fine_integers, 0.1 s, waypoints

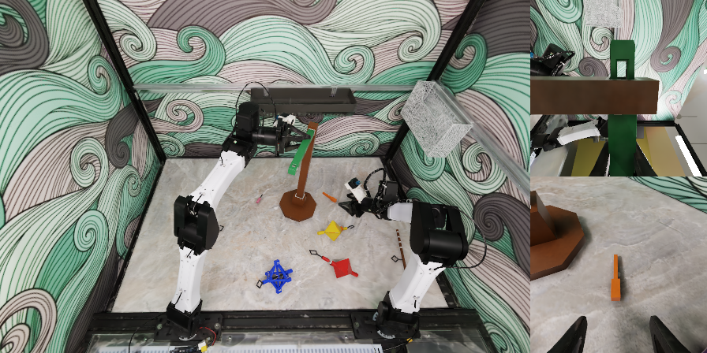R 445 -271 50, 61 55 -57, 68 -73 3, 58. L 419 -55 403, -16 -99 0, 2 0 100, 20. Camera -135 75 876, 65 -1 -76, -1 -100 1
44522,-27115,5027,-23532,-9545,-12417,5754,41855,-5506,40302,15653,-1092,-1431,1990

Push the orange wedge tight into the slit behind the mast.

45413,-26131,3731,-23520,-9471,-12538,3412,41852,-5506,40302,15717,-1018,-1350,0
